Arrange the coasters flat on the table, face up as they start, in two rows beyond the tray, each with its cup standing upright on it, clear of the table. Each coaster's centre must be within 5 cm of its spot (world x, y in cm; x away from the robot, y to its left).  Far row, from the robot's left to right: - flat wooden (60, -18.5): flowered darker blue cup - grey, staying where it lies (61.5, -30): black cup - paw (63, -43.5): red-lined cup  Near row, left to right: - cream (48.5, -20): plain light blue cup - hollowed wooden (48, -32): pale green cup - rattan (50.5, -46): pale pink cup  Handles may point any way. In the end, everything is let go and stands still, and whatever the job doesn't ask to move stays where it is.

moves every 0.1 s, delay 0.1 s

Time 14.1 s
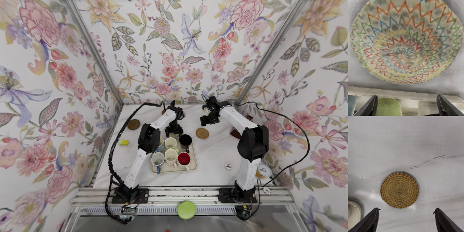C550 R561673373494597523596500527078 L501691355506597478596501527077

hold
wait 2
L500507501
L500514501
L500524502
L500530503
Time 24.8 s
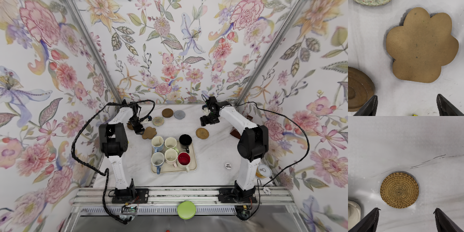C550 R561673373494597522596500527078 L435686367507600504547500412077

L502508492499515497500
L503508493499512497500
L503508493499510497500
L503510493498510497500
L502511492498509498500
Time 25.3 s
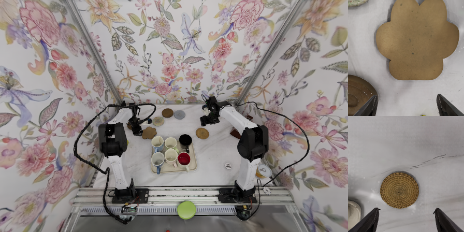C550 R561673373494597522596500527078 L433688366506600503534501406077

L502511492498509498500
L504511492498507497500
L505507493498505497500
L506505495498503496500
L507505495498502496500
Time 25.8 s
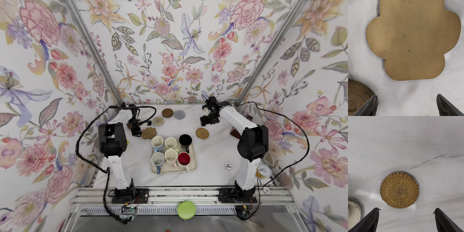C550 R561673373494597522596500527078 L432690365505600503528502404077

L507505494498501496500
L507504494498501496500
L507504495498500496500
L506502497498500496500
L505501497499500497500
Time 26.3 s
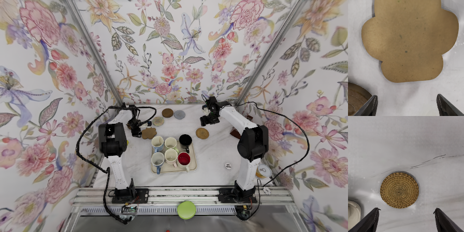C550 R561673373494597522596500527078 L433690365507600502527500404077

L503501497
L502501497
hold
hold
hold
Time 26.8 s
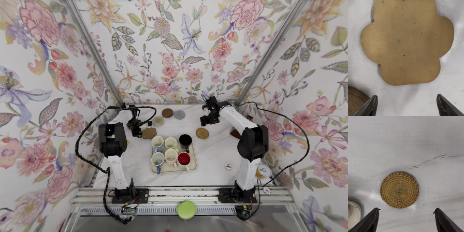C550 R561673373494597522596500527078 L434691364509600501527499404077

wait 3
L499506500
L499514499
L499522500
L499527503
L500523507
L501517509503500501500
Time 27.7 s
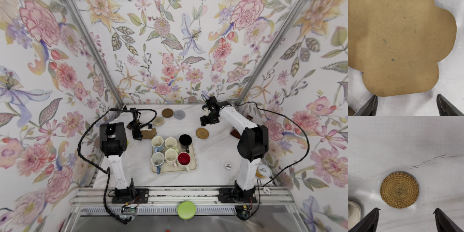C550 R561673373494597522596500527078 L434697361509600498527496404077

L506511509
L510508510
L518506510503500499500
L527504510503500497500
L536502508505500489500
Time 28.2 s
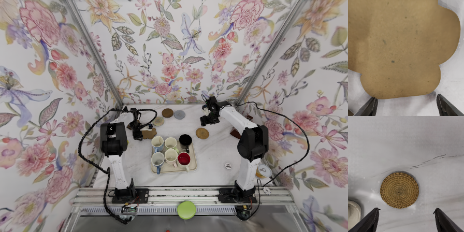C550 R561673373494597522596500527078 L436697362508600500527497404077

L539503504507500482500
L534501500507499477500
L535498498507500472500
L534495497507500470500
L533494496508501468500
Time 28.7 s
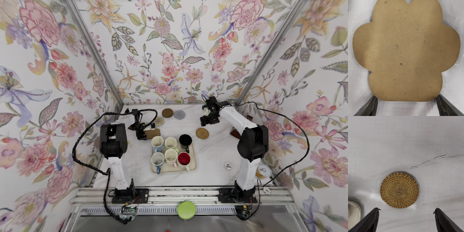C550 R561673373494597522596500527078 L445697363529595509529500404077

L535493496508502469500
L538492497508503470500
L544494503507503476500
L546495508505502483500
L547496513502502495500
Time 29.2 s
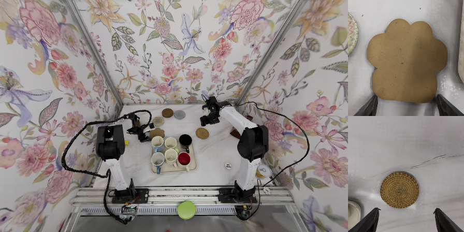C550 R561673373494597522596500527078 L456696361557581515528498404077

L545499517500501505500
L537500520498499514500
L527503523497497521500
L518505520495495526500
L512507516494495528500
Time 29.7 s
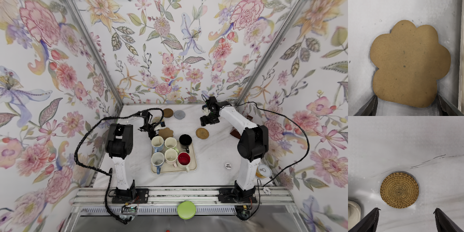C550 R561673373494597522596500527078 L473696366547588509523498403077

L510507513493495529500
L511508511493495530500
L515508508494495528500
L519508505494495525500
L523507501496494518500
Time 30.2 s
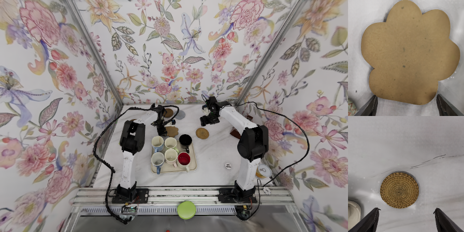C550 R561673373494597522596500527078 L484696371519598503524498403077

L525509500497493511500
L527510497499488504500
L531508499501483498500
L536509502504480491500
L541508503506479486500
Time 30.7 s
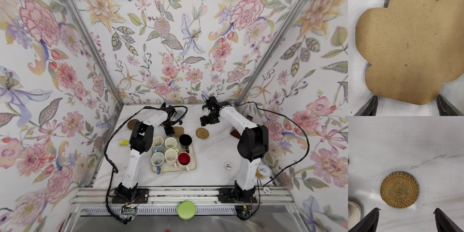C550 R561673373494597522596500527078 L493697371511599504536500407077

L548509507507483482500
L555507512509486480500
L558504516510487480500
L556502516510485482500
L559502517511479482500
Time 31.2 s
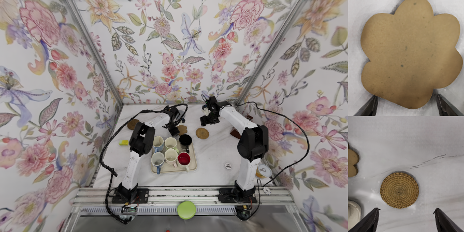C550 R561673373494597522596500527078 L504697373524596515553500415077

L552500513510477485500
L542502513509474488500
L533501514509471490500
L530499515511471490500
L530500518513472489500
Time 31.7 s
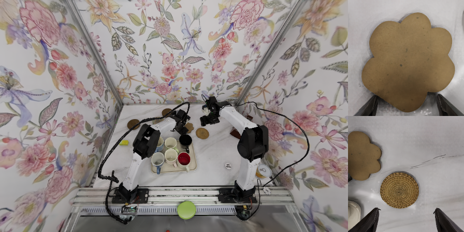C550 R561673373494597522596500527078 L519697375529590532574500433077

L532502525516477488500
L532500531519481487500
L530498537521487487500
L528500541521490487500
L526501545519493489500
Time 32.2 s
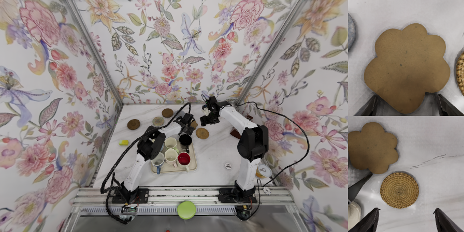C550 R561673373494597522596500527078 L531697382533579552585500447077

L525500545517495490500
L524502546514496492500
L520504543511497494500
L513503532508497496500
L508505527505497497500
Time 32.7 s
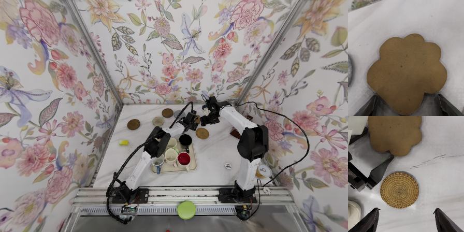C550 R561673373494597522596500527078 L541696396539566565586501448077

L506506524503497498500
L507507526503498499500
L504507521502498499500
L502508516
L501509513
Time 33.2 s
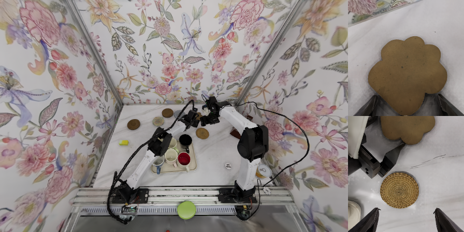C550 R561673373494597522596500527078 L544696403540563567586500449077

L502509513
L501508512
L501509513
L500509511
L498509509
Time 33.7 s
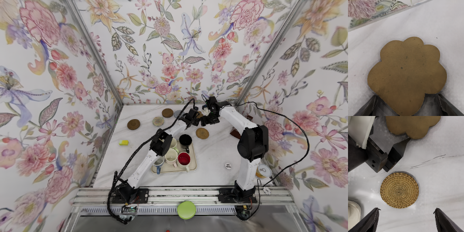C550 R561673373494597522596500527078 L546696407540562567586500448077

L497510506
L497511506
L497511506
L500500500500500500500
L500500500
